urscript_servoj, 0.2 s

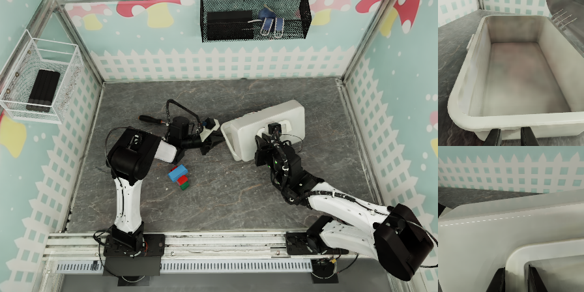R joints 40 62 26 19 21 13, 304 -123 188, 91 31 -27, 29 -95 -10, 19. L joints -23 122 53 45 47 17, 390 8 59, 29 -91 -28, -95 -31 2, 16. Camera -165 4 948, 50 1 -86, -1 -100 -2
servoj([0.6992, 1.0770, 0.4520, 0.3353, 0.3592, 0.2195]) # right
rq_move(203) # right
servoj([-0.3996, 2.1226, 0.9263, 0.7784, 0.8233, 0.2938]) # left
rq_move(212) # left

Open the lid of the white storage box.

servoj([0.7442, 1.0187, 0.2747, 0.6580, 0.3996, 0.1740]) # right
rq_move(255) # right
servoj([-0.3969, 2.1134, 0.9230, 0.7840, 0.8356, 0.2927]) # left
rq_move(214) # left
